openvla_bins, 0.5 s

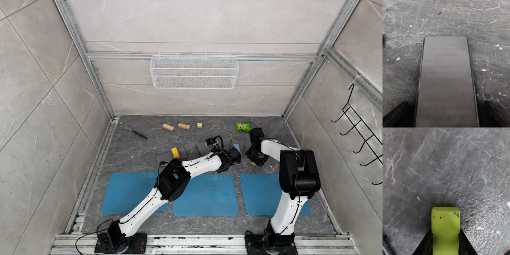R 355 179 1008, 23 44 87, 70 54 -46, 29. L 101 164 1017, -25 -4 97, 94 -27 23, 93. Camera 891, 1 -66 -75

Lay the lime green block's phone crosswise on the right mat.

128 128 128 128 128 128 50 129 128 126 130 127 130 255
